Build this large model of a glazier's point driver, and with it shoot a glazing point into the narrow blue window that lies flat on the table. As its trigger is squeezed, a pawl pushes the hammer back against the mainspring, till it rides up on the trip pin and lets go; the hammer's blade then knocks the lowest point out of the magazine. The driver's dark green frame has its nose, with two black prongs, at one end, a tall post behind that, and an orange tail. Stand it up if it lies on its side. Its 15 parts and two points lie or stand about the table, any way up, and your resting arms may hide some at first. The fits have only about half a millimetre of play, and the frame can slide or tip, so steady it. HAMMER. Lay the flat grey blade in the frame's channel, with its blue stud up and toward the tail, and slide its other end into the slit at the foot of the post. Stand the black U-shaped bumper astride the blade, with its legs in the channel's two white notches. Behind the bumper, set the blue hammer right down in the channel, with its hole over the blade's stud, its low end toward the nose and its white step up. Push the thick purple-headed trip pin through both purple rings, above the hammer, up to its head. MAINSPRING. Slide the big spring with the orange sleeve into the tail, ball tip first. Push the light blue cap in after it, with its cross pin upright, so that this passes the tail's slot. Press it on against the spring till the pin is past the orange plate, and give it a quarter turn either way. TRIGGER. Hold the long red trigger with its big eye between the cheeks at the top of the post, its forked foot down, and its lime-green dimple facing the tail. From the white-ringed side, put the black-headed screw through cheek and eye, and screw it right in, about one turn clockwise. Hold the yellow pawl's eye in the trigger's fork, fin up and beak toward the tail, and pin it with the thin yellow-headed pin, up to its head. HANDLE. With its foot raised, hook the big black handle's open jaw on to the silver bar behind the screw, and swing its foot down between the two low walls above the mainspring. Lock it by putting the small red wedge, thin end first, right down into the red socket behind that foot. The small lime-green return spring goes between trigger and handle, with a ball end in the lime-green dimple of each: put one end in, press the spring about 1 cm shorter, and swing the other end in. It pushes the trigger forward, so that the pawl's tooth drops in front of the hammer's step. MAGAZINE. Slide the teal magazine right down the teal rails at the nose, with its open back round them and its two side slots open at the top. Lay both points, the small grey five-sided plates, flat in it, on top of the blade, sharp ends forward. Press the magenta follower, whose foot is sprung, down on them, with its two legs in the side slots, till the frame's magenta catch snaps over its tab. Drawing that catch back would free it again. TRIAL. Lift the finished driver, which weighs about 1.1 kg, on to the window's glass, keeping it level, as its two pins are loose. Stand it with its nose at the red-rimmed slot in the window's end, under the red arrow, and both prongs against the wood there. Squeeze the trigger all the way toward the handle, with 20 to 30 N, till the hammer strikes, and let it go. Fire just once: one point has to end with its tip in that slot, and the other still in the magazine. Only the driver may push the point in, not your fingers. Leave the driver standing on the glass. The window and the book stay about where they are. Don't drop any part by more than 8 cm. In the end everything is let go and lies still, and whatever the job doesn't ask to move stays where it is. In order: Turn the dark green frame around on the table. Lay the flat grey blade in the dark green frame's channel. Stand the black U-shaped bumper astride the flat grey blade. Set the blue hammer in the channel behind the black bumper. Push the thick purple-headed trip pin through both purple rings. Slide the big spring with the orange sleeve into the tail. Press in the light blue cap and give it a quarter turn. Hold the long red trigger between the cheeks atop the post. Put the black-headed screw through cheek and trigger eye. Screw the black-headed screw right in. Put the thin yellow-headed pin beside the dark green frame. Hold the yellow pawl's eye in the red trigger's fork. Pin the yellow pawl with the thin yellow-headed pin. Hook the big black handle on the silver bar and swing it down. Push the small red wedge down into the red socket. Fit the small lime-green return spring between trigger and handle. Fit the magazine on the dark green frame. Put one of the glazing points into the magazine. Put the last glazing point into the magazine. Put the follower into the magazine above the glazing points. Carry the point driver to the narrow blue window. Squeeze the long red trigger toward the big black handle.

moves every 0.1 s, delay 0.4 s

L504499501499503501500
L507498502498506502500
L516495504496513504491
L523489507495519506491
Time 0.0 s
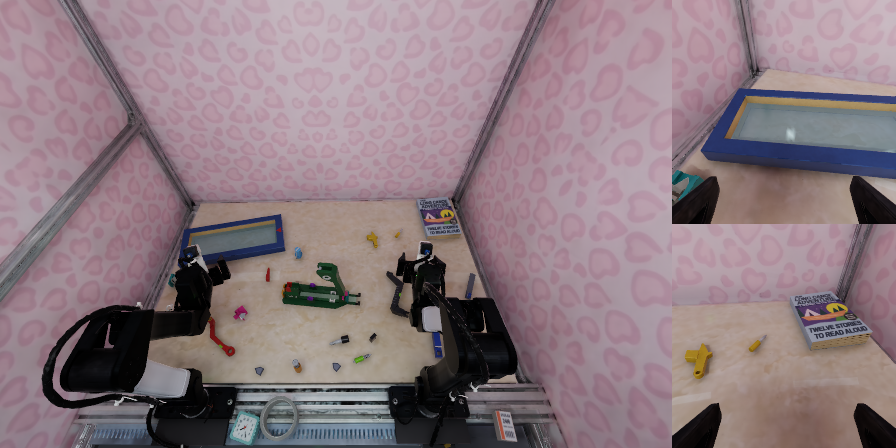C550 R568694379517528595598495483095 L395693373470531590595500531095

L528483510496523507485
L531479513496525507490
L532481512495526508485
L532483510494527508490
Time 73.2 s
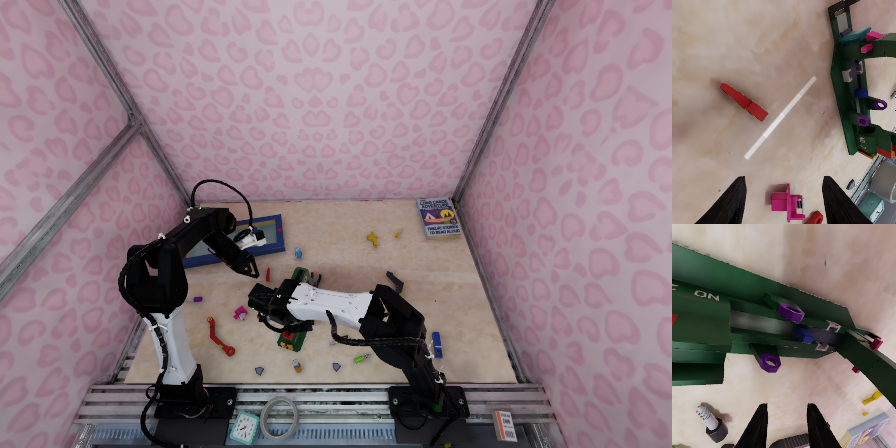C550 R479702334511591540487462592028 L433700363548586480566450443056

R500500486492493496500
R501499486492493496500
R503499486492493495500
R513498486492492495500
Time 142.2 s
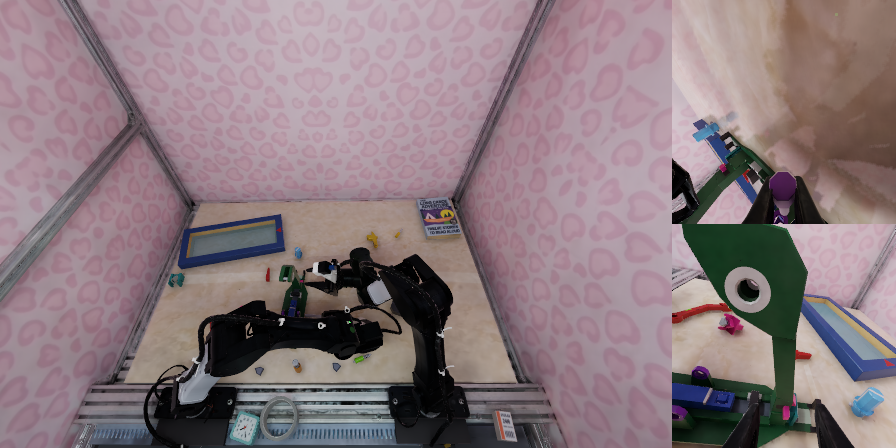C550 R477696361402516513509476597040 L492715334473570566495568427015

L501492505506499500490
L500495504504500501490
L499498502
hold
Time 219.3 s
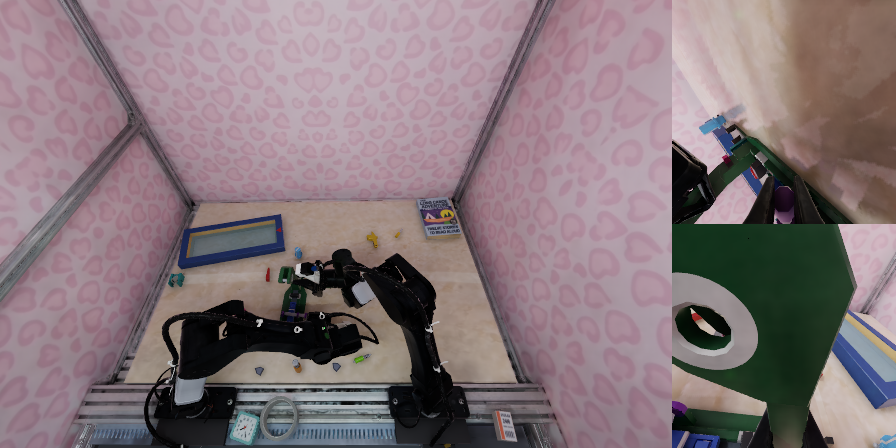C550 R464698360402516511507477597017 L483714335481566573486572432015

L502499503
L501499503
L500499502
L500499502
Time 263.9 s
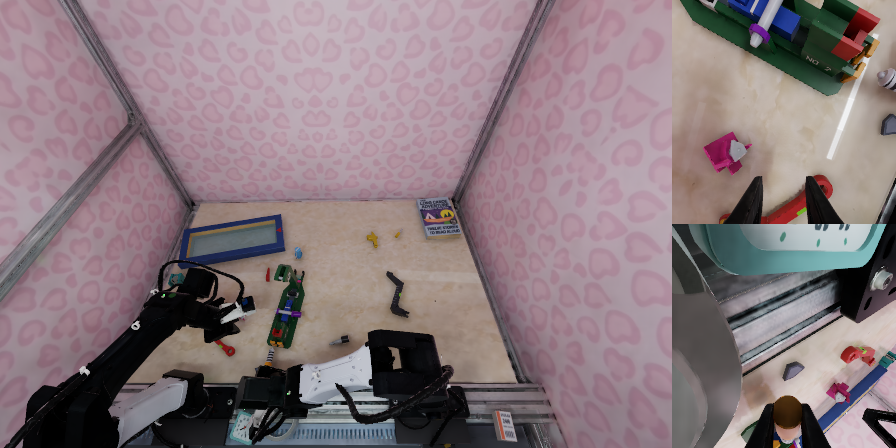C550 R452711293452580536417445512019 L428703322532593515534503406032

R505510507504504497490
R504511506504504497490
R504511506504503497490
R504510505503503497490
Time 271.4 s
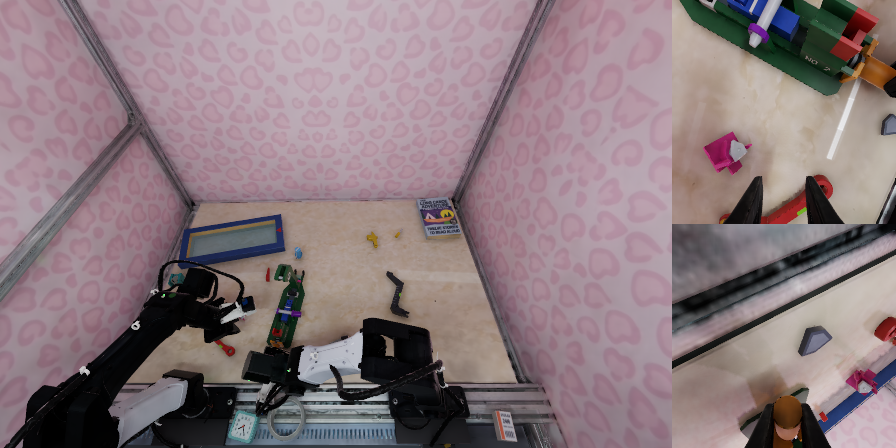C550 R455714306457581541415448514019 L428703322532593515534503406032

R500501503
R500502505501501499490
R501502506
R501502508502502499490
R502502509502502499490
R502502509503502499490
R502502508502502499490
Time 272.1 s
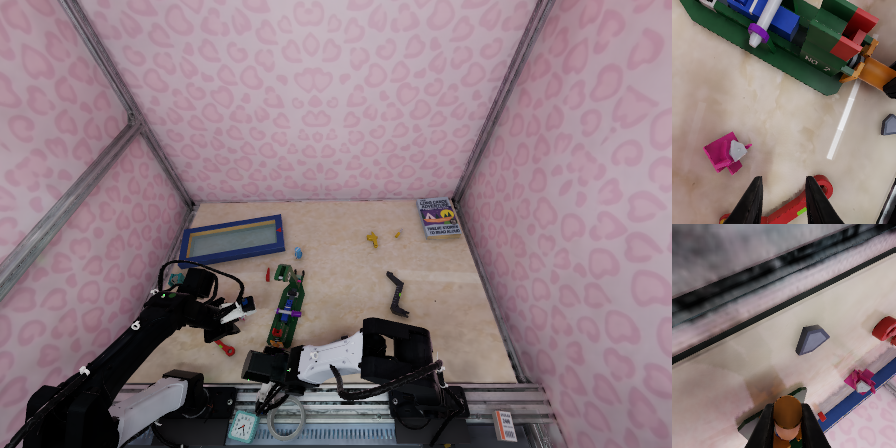C550 R454714306457581540416448513019 L428703322532593515534503406032

R501502507502502499490
R501502507502502499490
R501502507502502499490
R501502507502502499490
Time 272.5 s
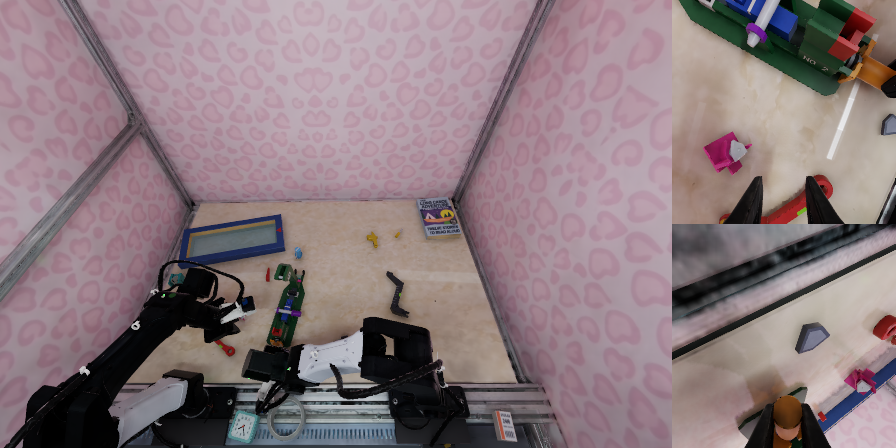C550 R454714307457581540415448513019 L428703322532593515534503406032

R501502506502502499490
R502502505
R501501503
R501501502
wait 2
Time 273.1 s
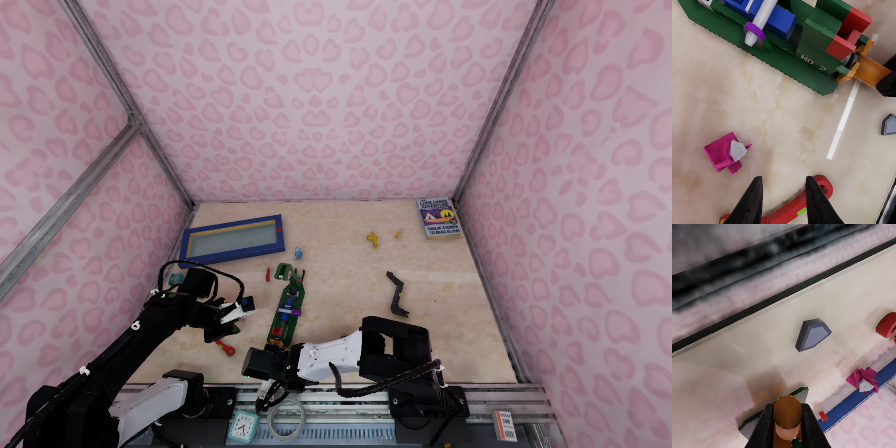C550 R454715308458581541415449514019 L428703322532593515534503406032

hold
hold
R500500501
R501500504
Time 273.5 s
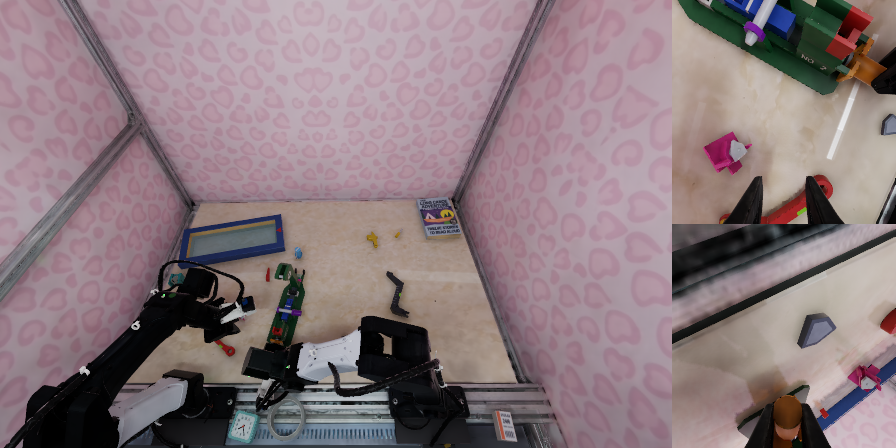C550 R455715309459580543415449514019 L428703322532593515534503406032

R501500506499499501490
R501500507
R501500506498499501490
R500500505497498501490
R500500502497498501490
R500500500497498501490
R499500497497498502490
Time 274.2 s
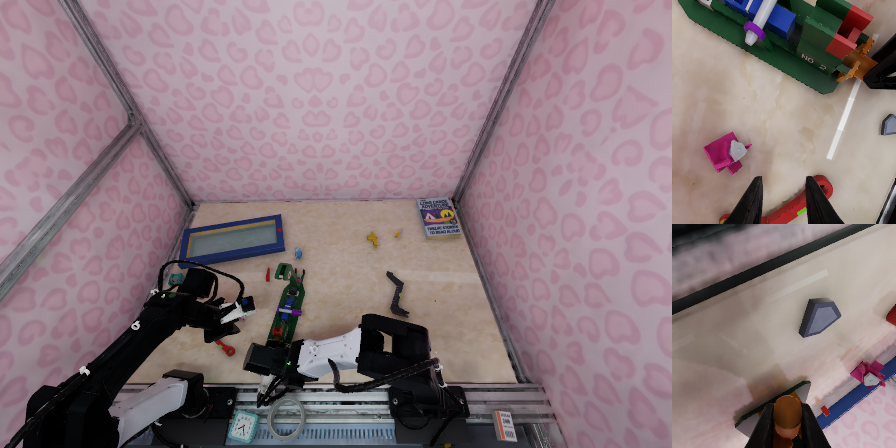C550 R455715312459580544415449515019 L428703322532593515534503406032

R499500496497498502490
R499500496497498502490
R499500495497498502490
R499500495498498501490
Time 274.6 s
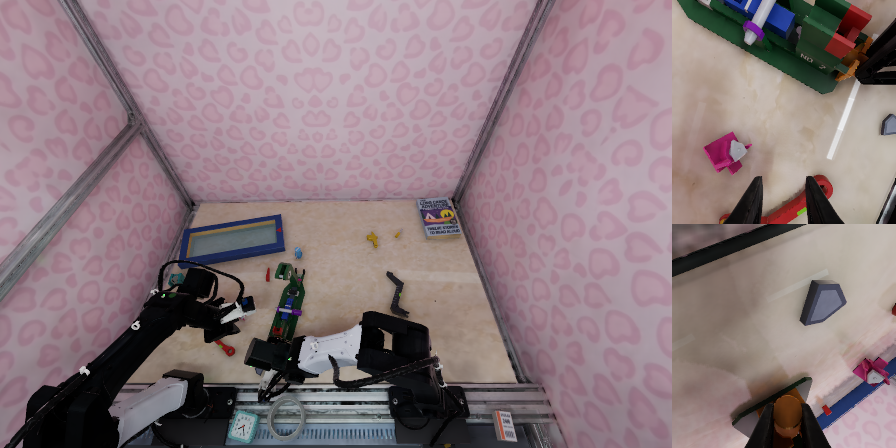C550 R456715313459580543415449515019 L428703322532593515534503406032

R500500495
R500500495
R501500495
R501500496
R501500497
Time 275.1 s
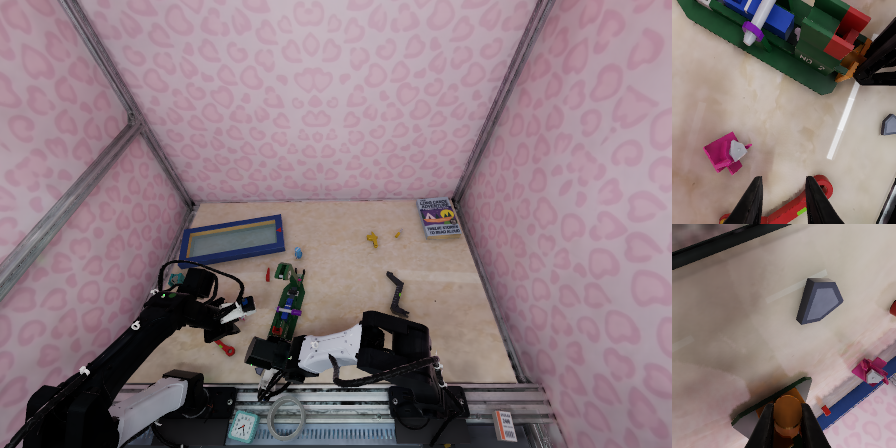C550 R455715313459580543416448515019 L428703322532593515534503406032

R501500498
R502500498
R502500499
hold
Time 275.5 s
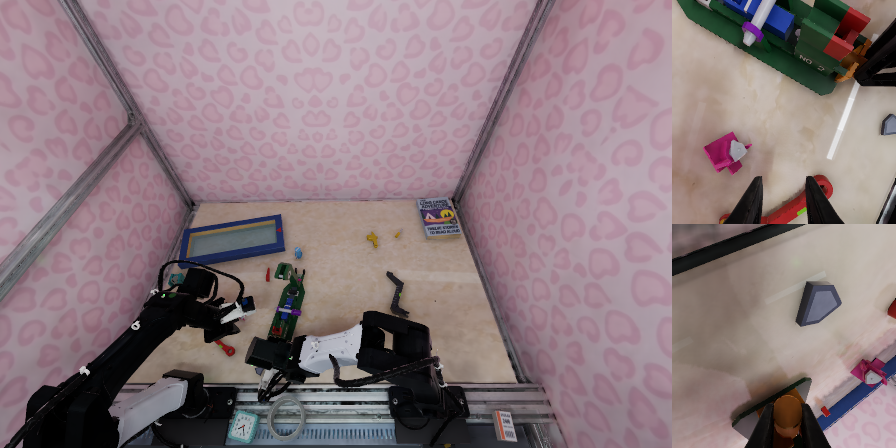C550 R455715313458580542416448514019 L428703322532593515534503406032

R502500501
hold
hold
R501500500500500500514
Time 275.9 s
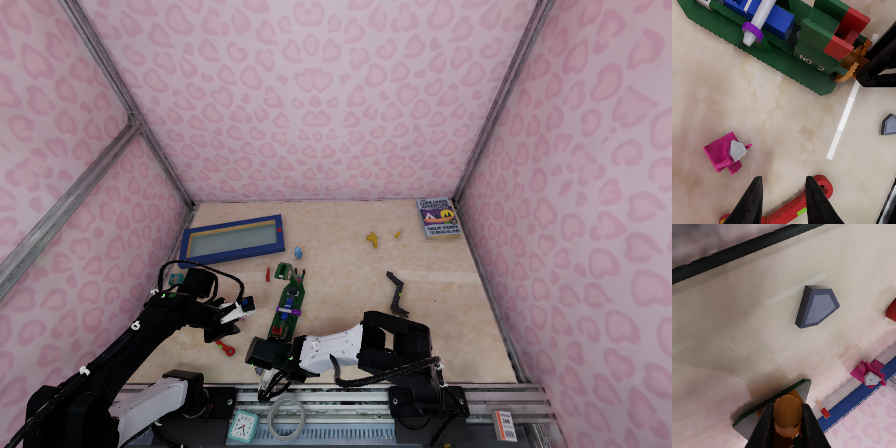C550 R455715313457580541416448514019 L428703322532593515534503406032

R501500500500500499508
R501500500500500500506
hold
hold
hold
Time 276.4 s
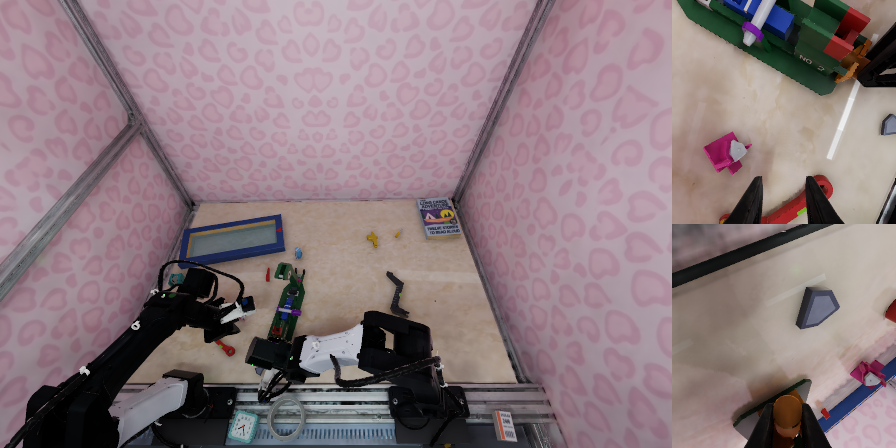C550 R455715312457581541416448514029 L428703322532593515534503406032

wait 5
R501497497 L496497509500499500500
R502493494 L491494517500497500500
R506488493 L486489529501495500500
R508485492 L483482538503495500500
R511485492 L482480542503496500500
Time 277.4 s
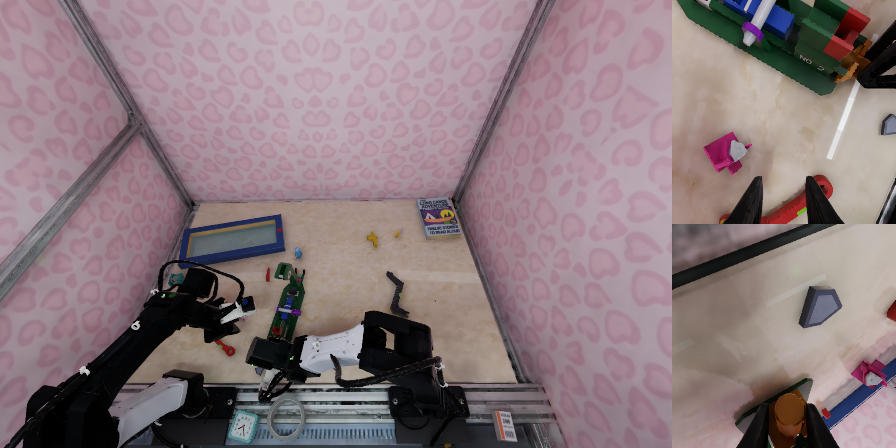C550 R456715312458581541416448514026 L428703322532594515535503406032

R520485496497505499500 L485482543502496500505
R529485501495509499500 L489485542501495499505
R533486503493511499500 L493487538500495499500
R534487505492513501500 L502490538500493499500
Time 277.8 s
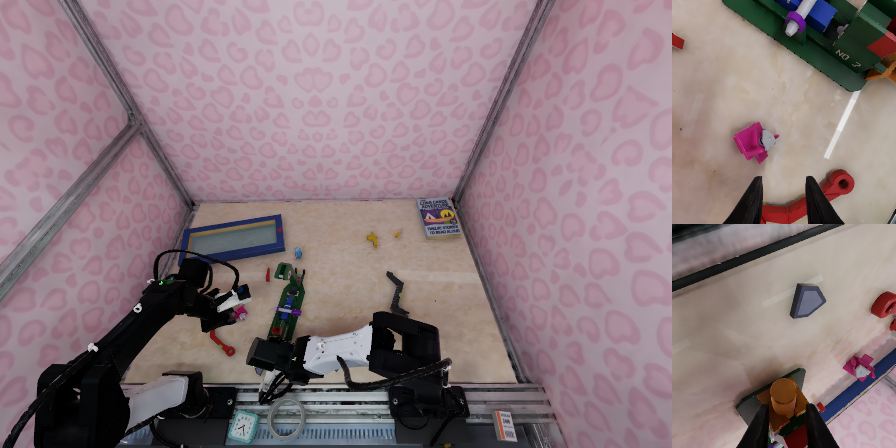C550 R457709310455580540417446513026 L422701332530594517543502410032

R535491508490515501500 L511492540501491499500
R536494509489516501500 L517495542501490499500
R528498510489516502500 L521496545501489499505
R522502510489516504500 L521496548501487500505
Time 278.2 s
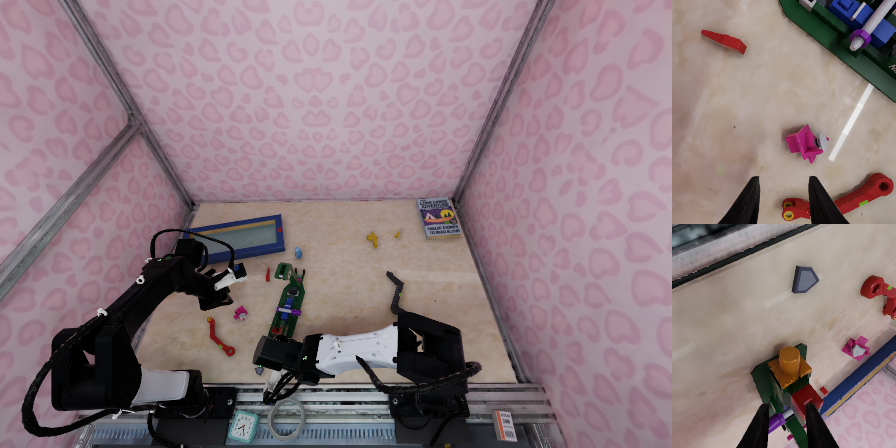C550 R464702310456580540419445521026 L419698345529594518548502412036

R517506511490516505500 L520496549502486500500
R511507506492512503500 L514495536502489500500
R508505507492512504500 L514495535502489500500
R506503509492513506500 L515495538502488500500
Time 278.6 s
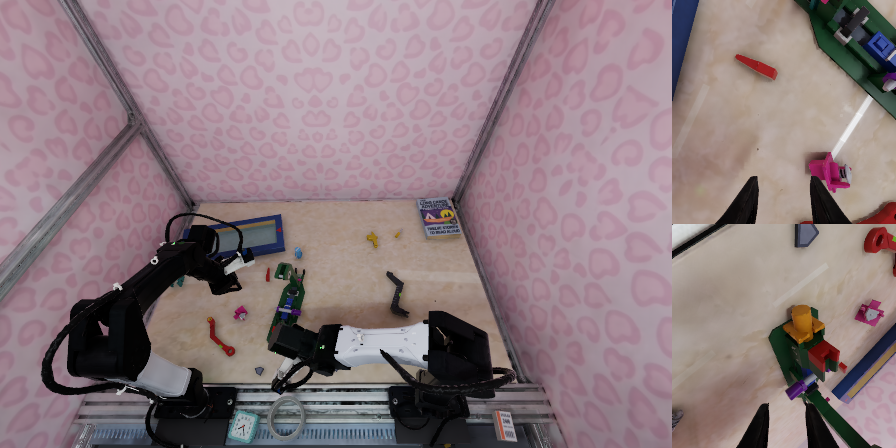C550 R473699314459582540426444537026 L424698357528594518555500416040

R509503513492516507500 L520496546502488500500
R506503509494512505500 L516497535502490500500
R503502510494512506500 L518497533502490500500
R503502511493514508500 L521497533502489500500
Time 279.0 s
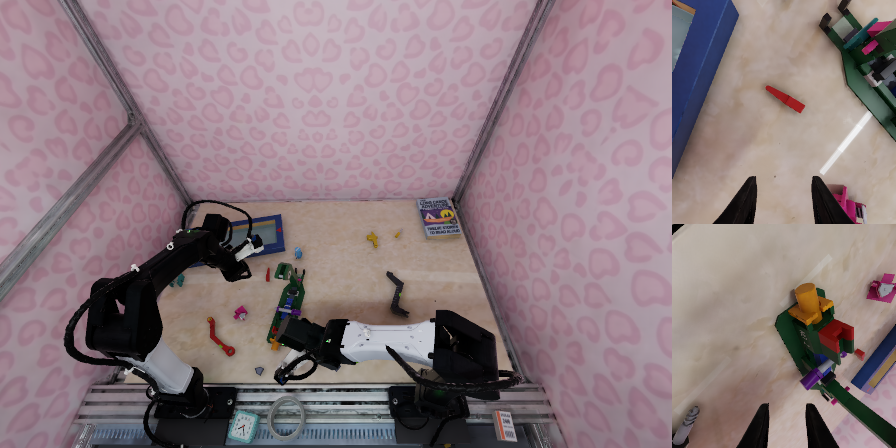C550 R476700316460583540432445548026 L428698366526594521562500422040

R505502514492516509500 L526497539502489500500
R506501515492517509500 L533500532501490500500
R505500515492517510500 L538501525501491500500
R504501514492516510500 L541502519501492500500
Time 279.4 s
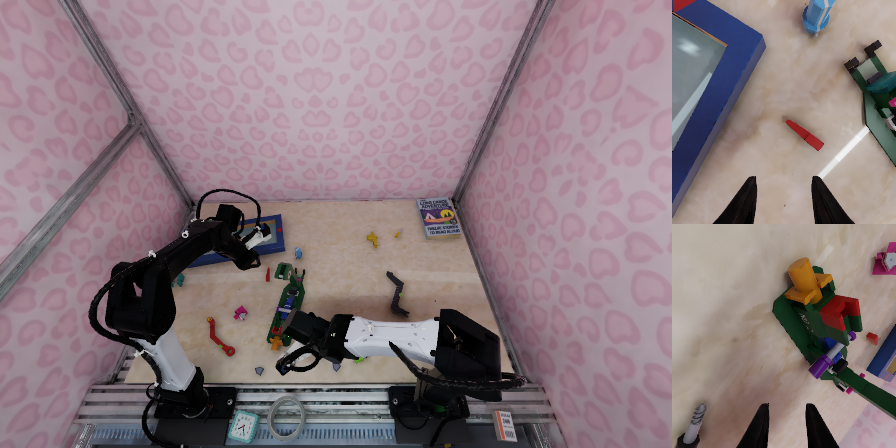C550 R479701320462583540442445560026 L434699378524594523570500428040

R504501513492516510500 L542502517501493500500
R503501512492515510500 L538502515501493500500
R502500511493514509500 L532501513502494500500
R501500510494512508500 L527500511502494500500
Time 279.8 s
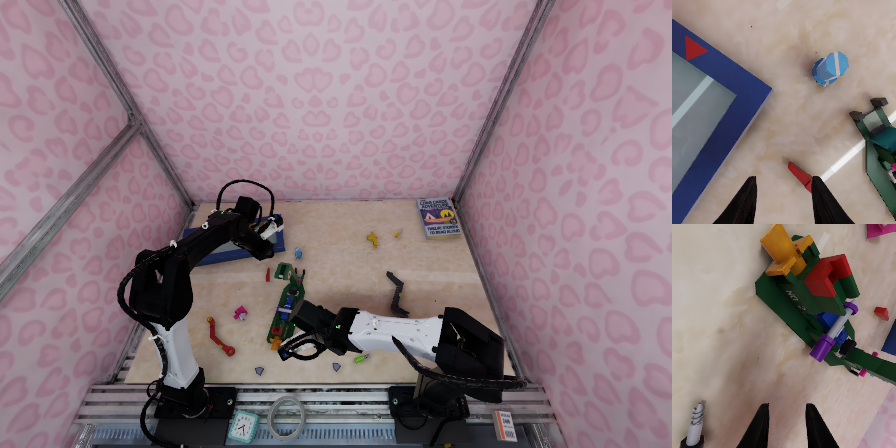C550 R483701325463583541456446572026 L445701386523594525574500433040

R499500507496509507500 L520499509502495500500
R500500508495510507500 L518498510502496500500
R501500510495511507500 L516498509502497501500
R501500511495511508500 L515498508502497501500
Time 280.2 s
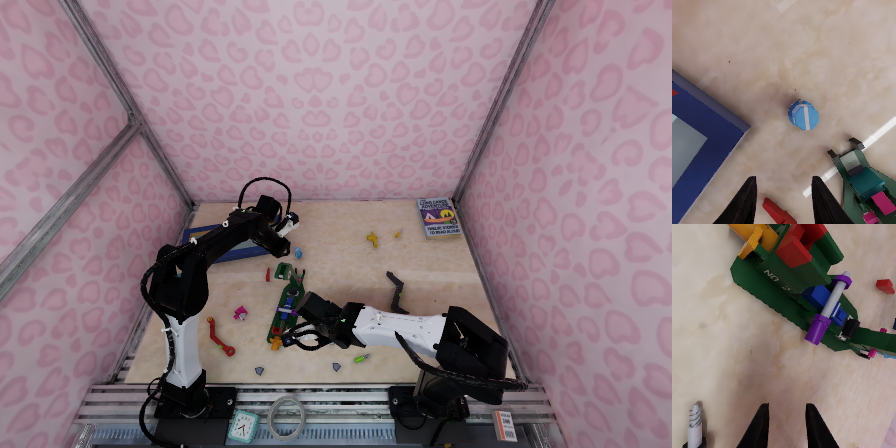C550 R485702329463584541469448580026 L456703388522594525576499436040

R501500510495510507500 L514499506
R500500508495509507500 L512499504
R499499508495509507500 L509499504
R499499509496510507500 L507498503
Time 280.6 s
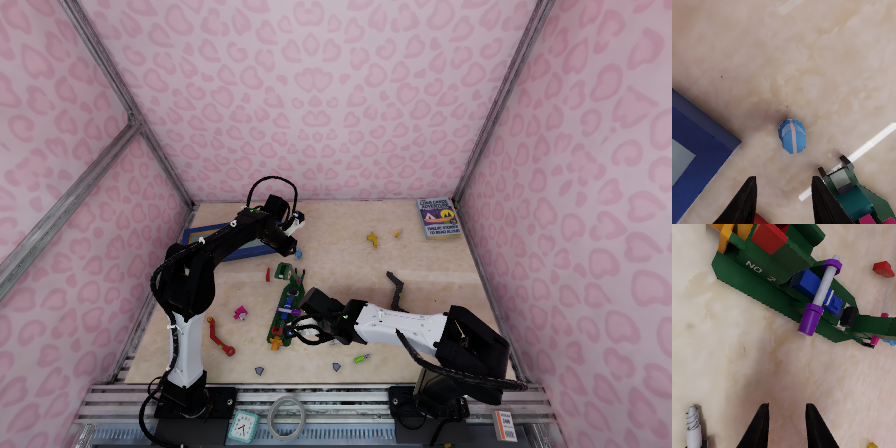C550 R487702331463583541479450584026 L461703390522594526578500438040

R499500508496509506500 L505497503
R498500506497506505500 L505497503
R497500504498504504500 L505498503
R496500503498503504500 L505498503
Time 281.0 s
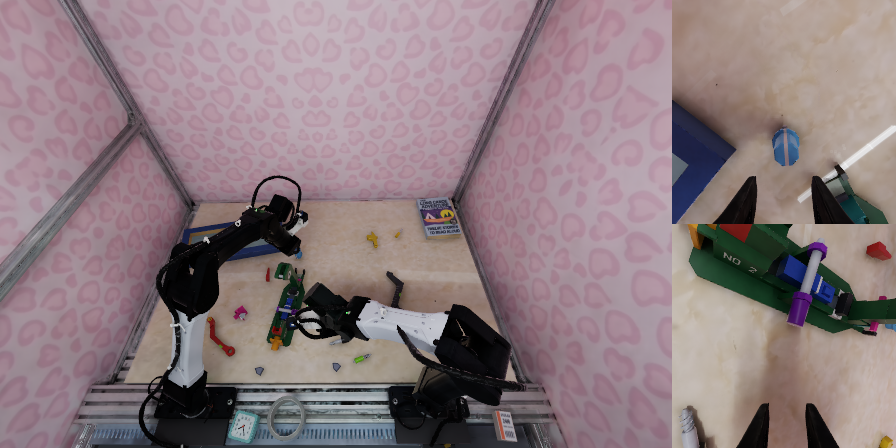C550 R488702333463584541488452587026 L463703391521594526579500438040

R496500502499502503500 L504499502
R497500502499502503500 L503499501
R497500502499502503500
R497500502
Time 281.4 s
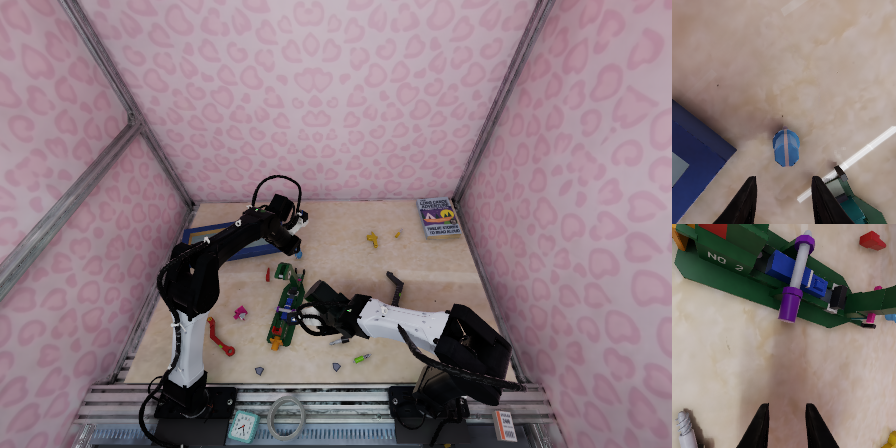C550 R488702334463583541492453588026 L463703391521594527579500439040

R498500502
R499501501
hold
hold
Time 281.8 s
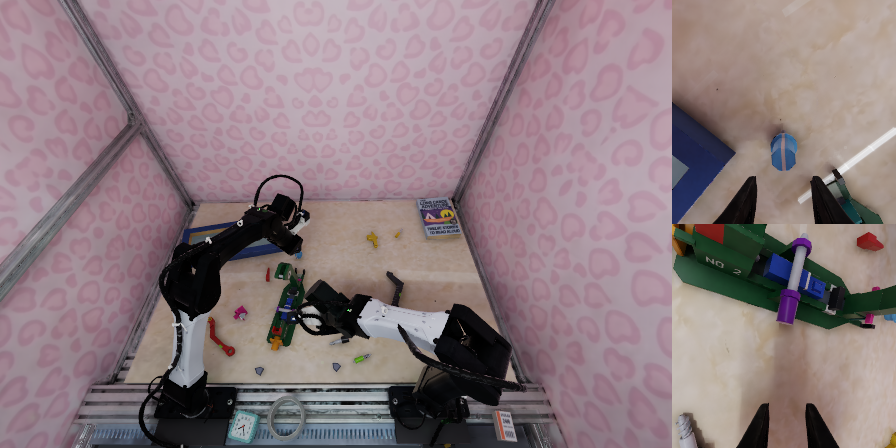C550 R488702334462583541494453588026 L464703392520594528579501439040

R500502500
R500502499
R500502500
R500502500
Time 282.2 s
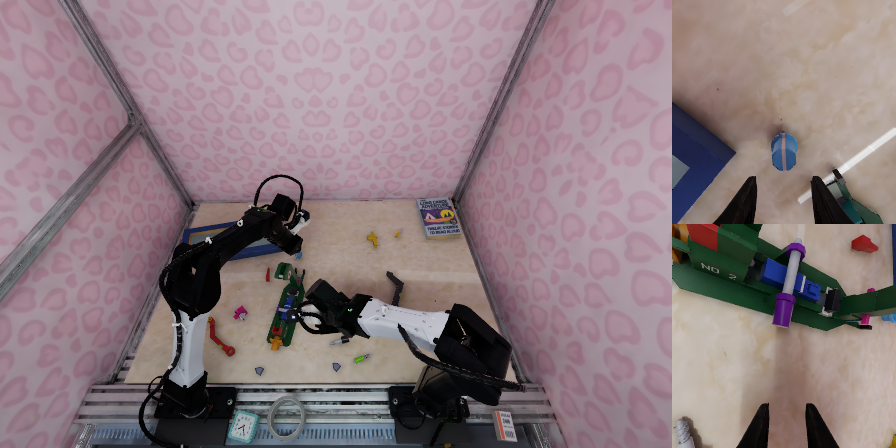C550 R487702335461582541495454588026 L464703392520594527579501439040

R500502500
R500502500
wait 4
L501506502500499500500
L502512503499498500500
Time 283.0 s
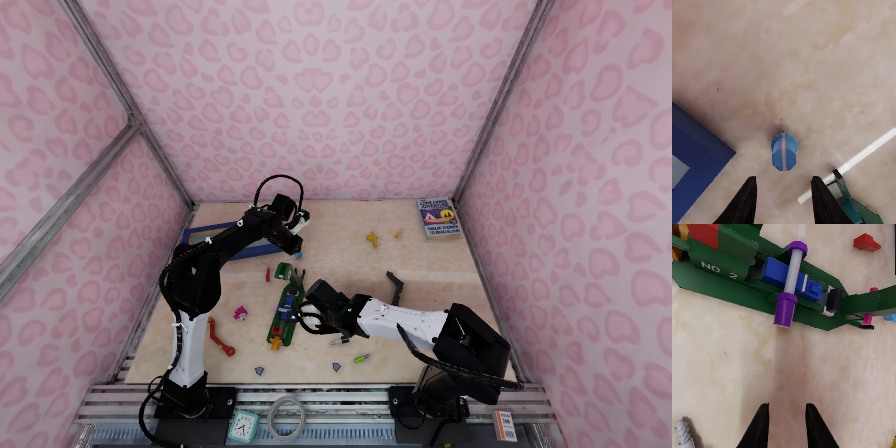C550 R488702335461583541495454589026 L464703392520594527579501439040

L502512503
L503512505501497500500
L504509507502497499500
L504508507503497499500
L503507506502497499500
L502508505
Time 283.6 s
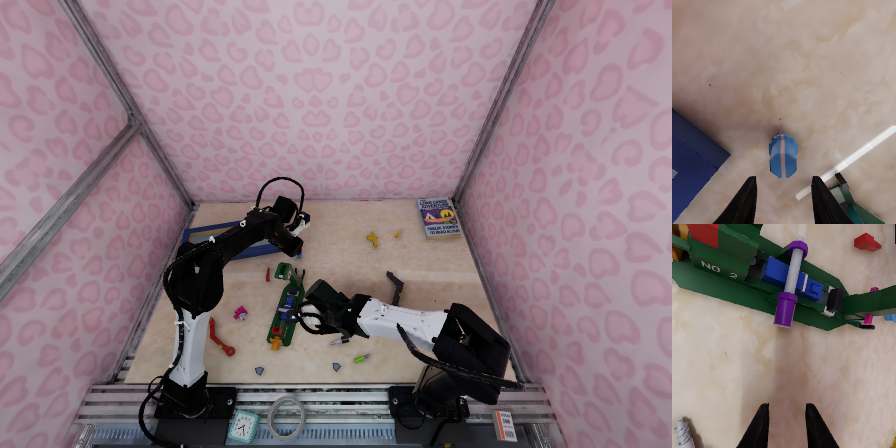C550 R488702335462583541495454589026 L464707391519595525580500440040

L502510504
L502511504501498500500
L502512504
L501510503501498501500
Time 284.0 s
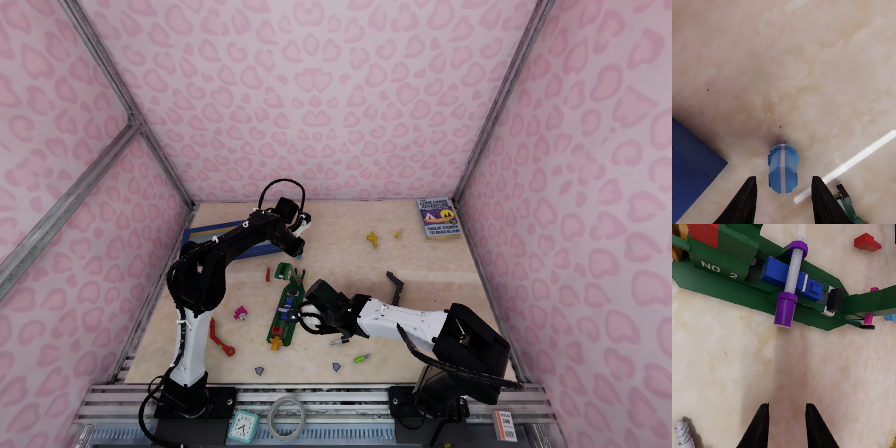C550 R488702335462583541495454589026 L465708393519595526581500442040

L501507503
L500504502
L500502502
L500502502
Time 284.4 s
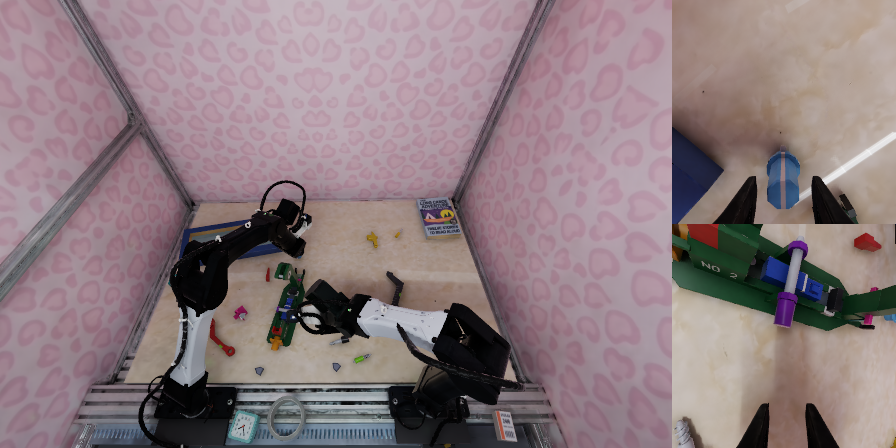C550 R488702335462583541495454589026 L465711393518595526582500443040

L500502501
L500502501
L499503499
L499503498
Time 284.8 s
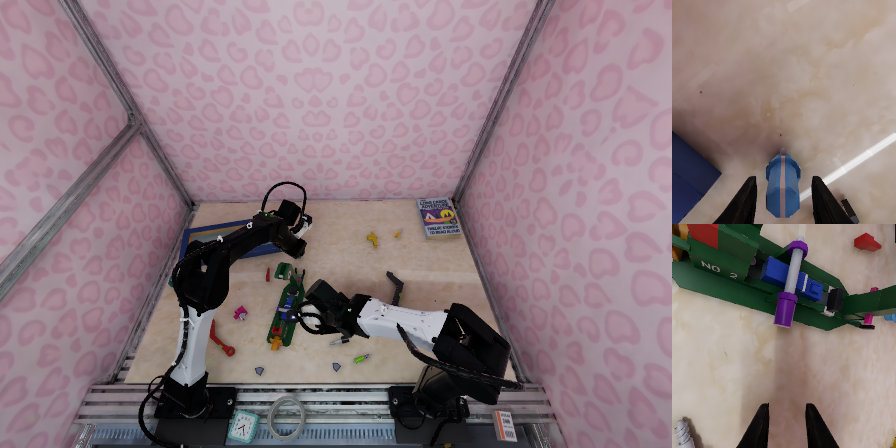C550 R488702335462583541495454589026 L466711394518595527582500443040

L499502498
hold
hold
hold
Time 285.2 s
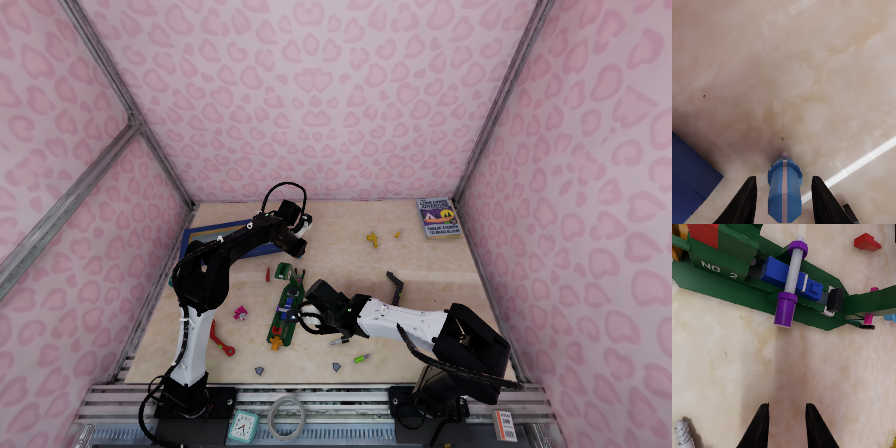C550 R488702335462583541495454589026 L466712394518594528583501444040

L500499500500500499460
L500499500500500499460
L500499500500500499483
L500499500500500500482
L500499500500500500482
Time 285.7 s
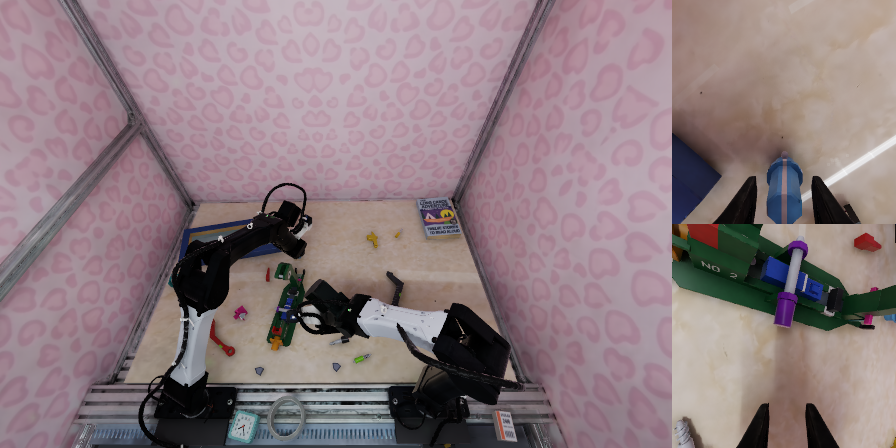C550 R488702335462583541495454589026 L465712394518594528583501444019

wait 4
R500496495502500502500 L500492500
R499493490504500504500 L500486500
R499486482508502510500 L494474496498498498490
R500479475512504515500 L488462492497496496490
R501475475513506518507 L480458485495494493490
R500474481513507519507 L473455479494492490490
R500477488512508518500 L469459476493491489490
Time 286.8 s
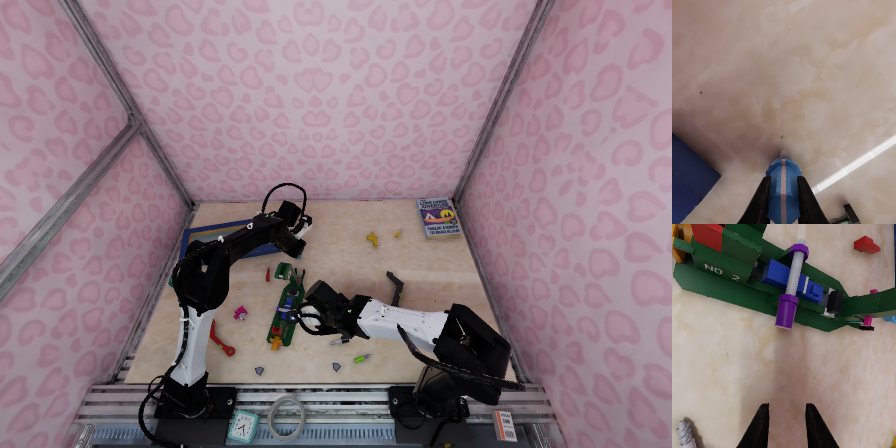C550 R487702333460582542495453588026 L465712393517595527583501444019

R499480490511509517500 L467469469490490489490
R496481490511509517500 L470476466488491489490
R495481490511509517500 L471479464487491489490
R489482491512510519508 L473478462487490487490
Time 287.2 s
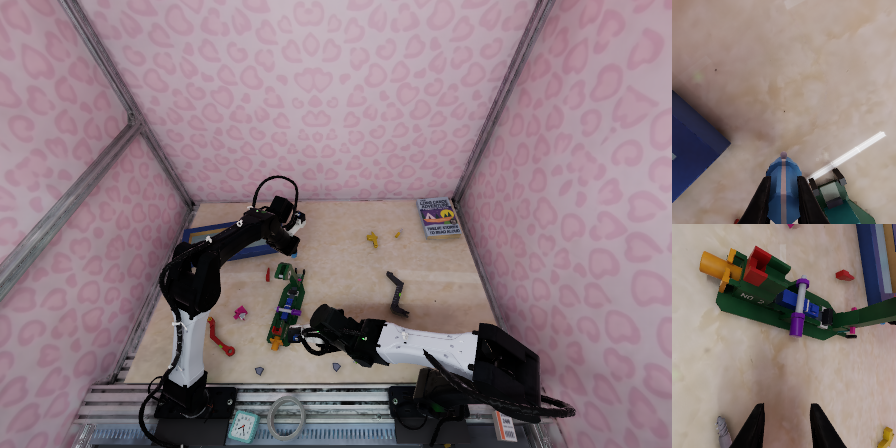C550 R487696323448569551503442581033 L459702389522595523586493450019

R484483492512511521508 L475477460486489486490
R485485496511510519500 L482479464488491487490
R482487496511511520500 L490482461487491486490
R479485494513511523500 L497485456485489484490
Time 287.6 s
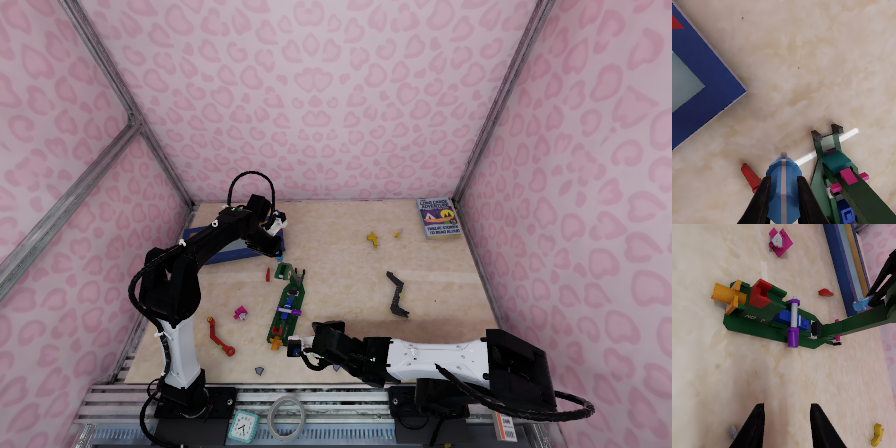C550 R484692317443557559512435575036 L449697380528595515590479461019

R479485493512510522500 L499487450483487482490
R485484496510510521500 L500485450482486481490
R494479503506509518500 L501484451482485480490
R500480505504507514500 L502484452482485480490
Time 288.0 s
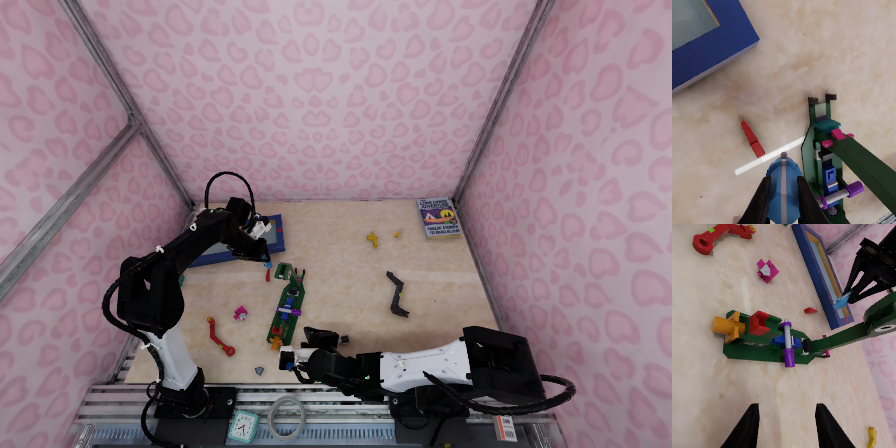C550 R477692312439542567523429566040 L444694370538592508590465474019

R503485504502505510500 L502484451481485480490
R504491503502504506500 L503484451481485480490
R505495502501503504500 L503484451481485480490
R505497502501503503500 L503484450480485479490
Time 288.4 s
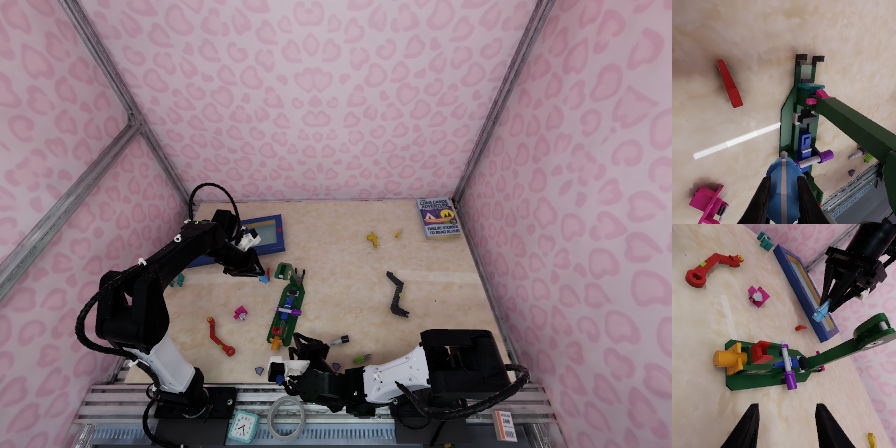C550 R472690311437529572536428560040 L442692356551586501586449495019

R505499501 L504484451480484479490
R504499500 L505484451480484479490
R502499500 L518486454481486480490
L530487459482488480490
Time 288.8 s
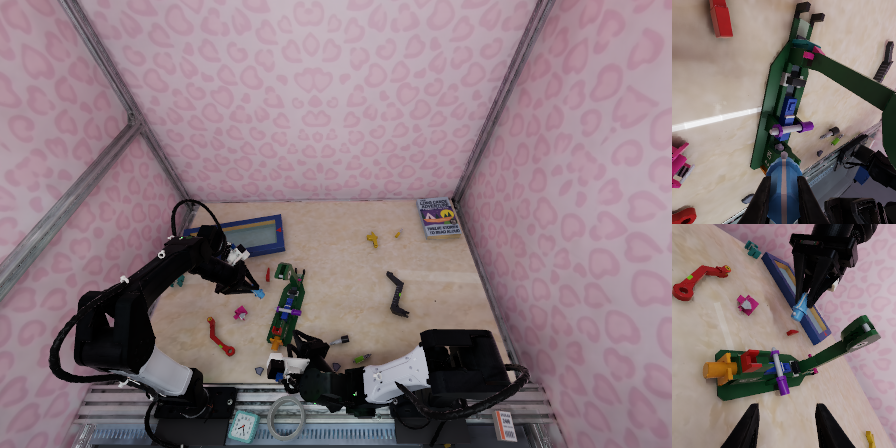C550 R472688311438526574540429558040 L441689342564577497576437516019

L530489470486491483490
L534490479489492485490
L534491486490492487490
L534493488491492488490
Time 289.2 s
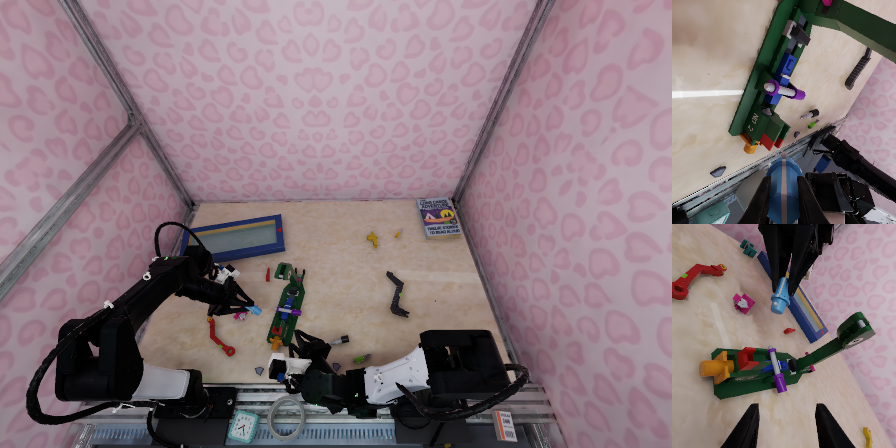C550 R473688311439525575541429557040 L442688330574567496564432536019

L530492492492492489490
L525492496493493490490
L517492499494495492490
L514492499495496493490
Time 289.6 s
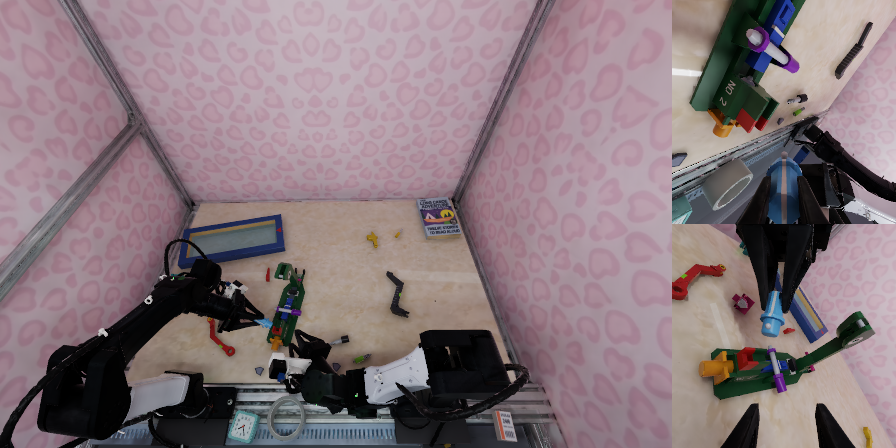C550 R473688311439525575541429557040 L453688321581559495554430547019

L513493498496497493490
L513493495497498493490
L513494495497499494490
L512493496497499494490
